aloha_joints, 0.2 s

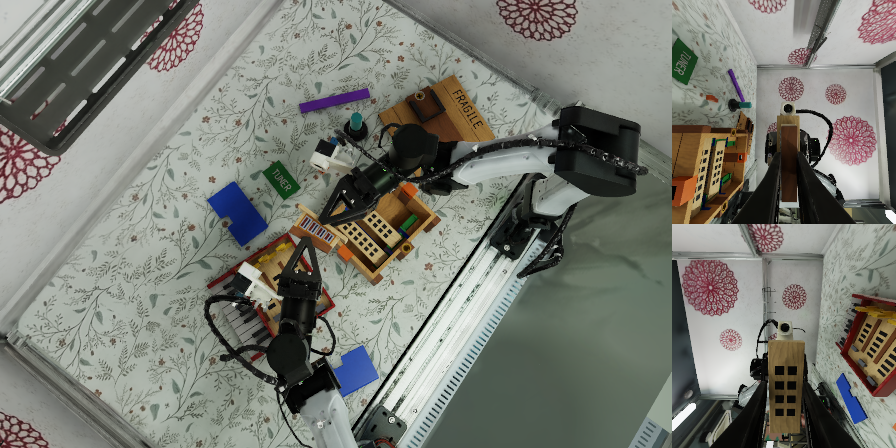R joints 25 95 42 51 -49 90, 320 -8 232, 26 96 0, 0 0 -100, 34. L joints -24 85 32 53 36 -90, 321 50 231, 49 -87 0, 0 0 100, 16. Camera 219 106 985, 11 -15 -98, -81 -59 0
[-0.421, 1.483, 0.550, 0.919, 0.623, -1.570, 0.17, 0.438, 1.653, 0.728, 0.897, -0.855, 1.578, 0.37]

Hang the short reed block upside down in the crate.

[-0.421, 1.483, 0.550, 0.922, 0.623, -1.570, 0.00, 0.438, 1.652, 0.726, 0.901, -0.854, 1.581, 0.23]
